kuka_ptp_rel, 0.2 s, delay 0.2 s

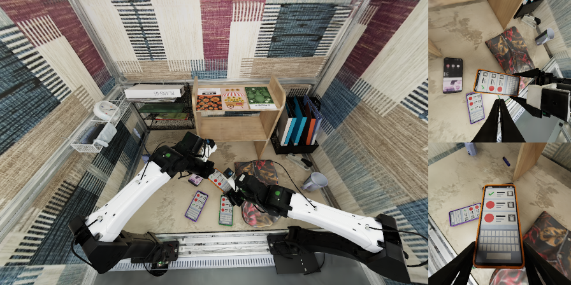R joints 57 68 51 -30 10 7, 212 -41 170, 50 46 -73, 70 -71 3, 70. L joints -39 85 90 -63 17 -12, 257 40 259, 19 -55 -81, -56 -74 37, 0. Camera -24 37 799, 63 -2 -78, -5 -100 -1

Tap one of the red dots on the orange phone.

R: PTP_REL {A1 -0.09, A2 -0.97, A3 0.44, A4 1.06, A5 -0.12, A6 -0.40}
R: GRIP(55.9)
L: PTP_REL {A1 0.01, A2 0.04, A3 0.11, A4 -0.14, A5 0.00, A6 0.00}
